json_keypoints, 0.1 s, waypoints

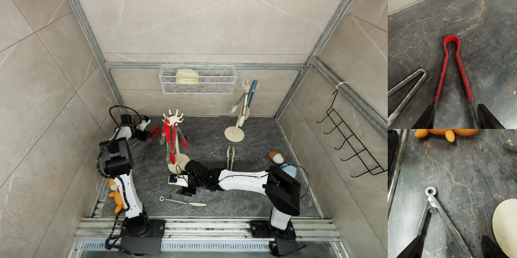R 174 143 96, 8 71 -70, 99 1 12, 67. L 522 379 66, 54 -33 -78, -50 -87 2, 49. Camera -114 72 885, 64 0 -77, 1 -100 1
{"right": {"points": [164.4, 58.0, 180.1, 130.6, 142.6, 90.7, 217.2, 143.6, 101.4]}, "left": {"points": [456.9, 418.1, 159.5, 504.4, 348.8, 67.2, 538.7, 408.6, 65.7]}}

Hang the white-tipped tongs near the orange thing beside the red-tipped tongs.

{"right": {"points": [165.4, 57.7, 173.0, 116.6, 131.5, 80.8, 203.5, 142.8, 85.7]}, "left": {"points": [456.0, 417.4, 159.7, 503.8, 348.6, 67.1, 538.1, 408.5, 66.1]}}
